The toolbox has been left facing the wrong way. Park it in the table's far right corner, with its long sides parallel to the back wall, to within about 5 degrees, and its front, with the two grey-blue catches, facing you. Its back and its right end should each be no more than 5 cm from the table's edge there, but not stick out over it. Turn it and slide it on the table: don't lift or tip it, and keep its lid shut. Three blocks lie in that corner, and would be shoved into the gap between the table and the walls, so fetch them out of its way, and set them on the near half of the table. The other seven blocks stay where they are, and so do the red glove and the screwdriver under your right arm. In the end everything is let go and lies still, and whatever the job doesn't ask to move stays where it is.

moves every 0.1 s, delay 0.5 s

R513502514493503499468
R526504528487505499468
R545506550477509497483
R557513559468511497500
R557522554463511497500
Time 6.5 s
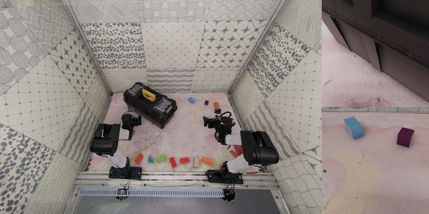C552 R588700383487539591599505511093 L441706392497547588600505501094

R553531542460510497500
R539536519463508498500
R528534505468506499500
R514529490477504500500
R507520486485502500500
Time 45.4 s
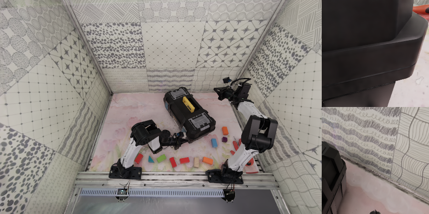C552 R595659414450530582585499552000 L544712341597521513514500401000

R541494453502530499500 L537500542500477500500
R538495456502528499500 L536501543499477501500
R537496458502527499500 L534501544499478501500
R530498467501522500500 L532501547499478502500
R524499474501518500500 L530502549499479502500
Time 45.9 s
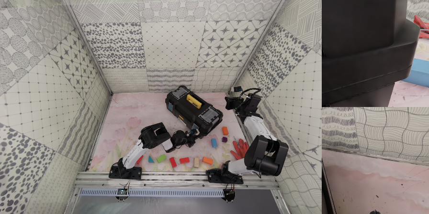C552 R609661393482537591598502519000 L566711348594518530530501405000

R517498486501512500500 L527503549499480503500
R511498492501508500500 L523504551499480503500
R508496496502506500500 L518505551498483504500
R506495497502505500500 L515506552498486504500
R506494498502504500500 L508507549498489504500
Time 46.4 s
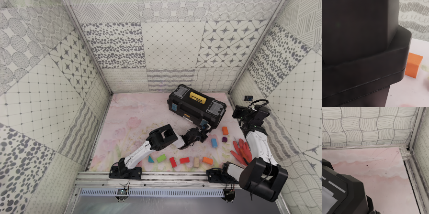C552 R620661376510537593599500490000 L586710360588515546546500411000

R505492498503504500500 L503507549498491504500
R504492499503503500500 L496508543498491504500
R503493499502502500500 L493507538498492504500
R502496500 L488507531498492503500
R502497501 L486506527499492503500
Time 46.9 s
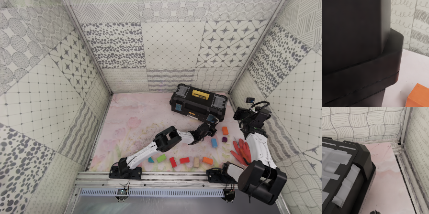C552 R622663374514538591599500484000 L602709372582514555556500417000

R501498501 L484506525499492502500
R500498501 L484505525499492502500
R500498501 L484505525499491502500
R500498501 L485505524499492502500
R500498501 L485504523500492501500
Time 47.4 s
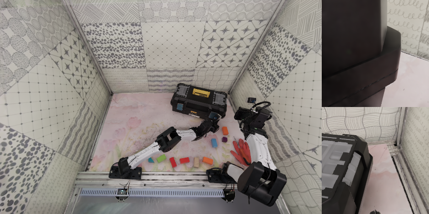C552 R623661373517537591598501481000 L607710379582516555556500417000

R500498501 L487503521500492501500
L489501517500493500500
L492499513501495500500
L496497506501497499500
L500496501
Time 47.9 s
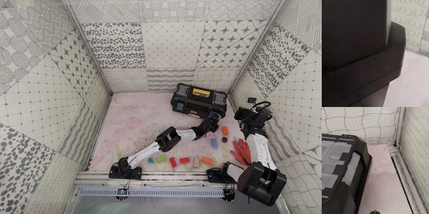C552 R623661373517537591598500481000 L606711380581517556557500418000

L502495498
L502496498
L502496498
L502496498
L502496498
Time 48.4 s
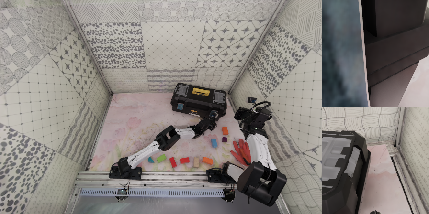C552 R623661373517536592598500481000 L602712385577519561562501421000

L502496498
L502496498
L502496498
L502496498
L495465494499501502500
L489433490497501504500
R496508501 L478430483493501508500
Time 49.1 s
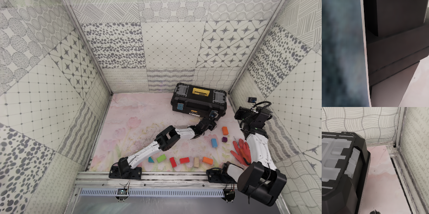C552 R623661373517536592598500481000 L602712385577519561562501422000

R492516502501500500500 L476427474491504508500
R485529503 L464442477492505505500
R479543502 L452458483492506503500
R476546503500500501500 L435489493492509504500
R478543504 L427509501492511503500
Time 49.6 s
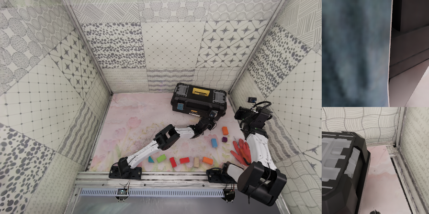C552 R623661373517536592598500481000 L598711386573525564565503424000

R480540504503502500500 L425512504493513501500
R481537504504503500500 L429501503495515498500
R482535504505503500500 L436486499497517495500
R482533504506503499500 L440477497499519493500
R485529505506503499500 L441477496499520493500
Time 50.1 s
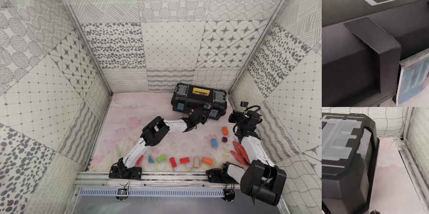C552 R617673374516537592599500483000 L576694389567534565569502428000

R487525505506503500500 L439483496499520495500
R490519506507503500500 L436496498498519496500
R491517506507503500500 L436507498498519496500
R491518506506502500500 L458509505498522493500
R492517506505502500500 L480506512498524491500
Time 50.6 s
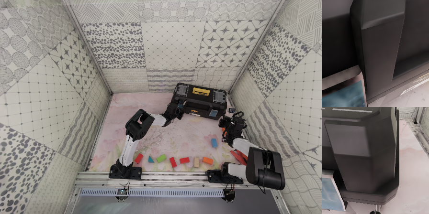C552 R608691376516538591599499484000 L537700402566541563570498429000

R493515505505502501500 L516508519499526488500
R493514505504501501500 L541510520499526486500
R494509504504501501500 L558513515498525485500
R495506503504501501500 L561512514497523485500
R498500511504501501500 L560509512497521485500
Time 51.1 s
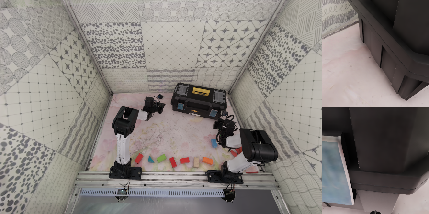C552 R605703380517536592598498482000 L502701417568538563569496428000

R502498518503500501500 L557506511497520486500
R504499519 L549505502496519489500
R505503515 L542506494495517491500
R508507516 L543504481493516494500
R511508521500500500500 L548503473493515497500
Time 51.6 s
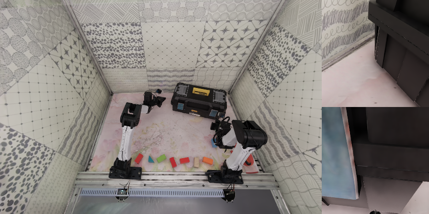C552 R603709383518535592598499481000 L507706438579525556559491420000

R512509525 L548499469493512498500
R511509525501499500500 L546497470493508499500
R510508525 L542506473493504500500
R509507525501498499500 L539513476494501500500
R514505525502498499500 L539511478495500499500
